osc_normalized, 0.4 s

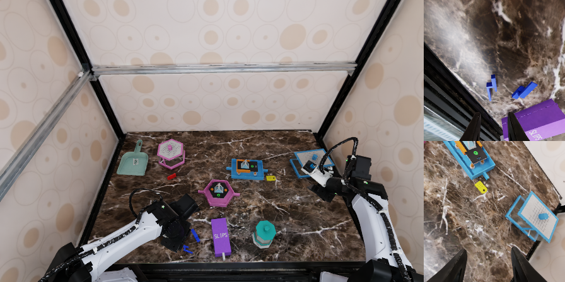R 329 -337 197, 60 23 -77, 70 -62 36, 51. L 145 160 80, 2 -10 -99, 91 -41 6, 28. Camera -109 38 907, 67 2 -74, 2 -100 -1

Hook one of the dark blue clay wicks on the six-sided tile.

[0.000, 0.000, 0.000, 0.000, 0.000, 0.000, -0.10, 0.033, 0.066, -0.069, -0.062, 0.072, 0.100, 0.39]
